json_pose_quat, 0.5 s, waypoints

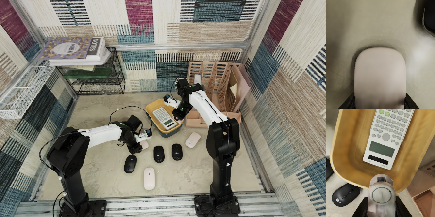R 409 -153 159, 16 22 -96, 79 -62 -1, 33. L 300 82 21, 9 -20 -98, -90 -43 0, 55. Camera -115 -65 875, 63 -1 -78, -3 -100 -1
{"right": {"position": [0.409, -0.153, 0.159], "rotation": [0.066, -0.891, -0.432, -0.122], "gripper": 0.033}, "left": {"position": [0.300, 0.082, 0.021], "rotation": [0.060, 0.841, -0.530, 0.093], "gripper": 0.055}}

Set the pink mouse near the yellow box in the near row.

{"right": {"position": [0.440, -0.107, 0.133], "rotation": [0.062, -0.880, -0.458, -0.109], "gripper": 0.000}, "left": {"position": [0.300, 0.082, 0.055], "gripper": 0.014}}
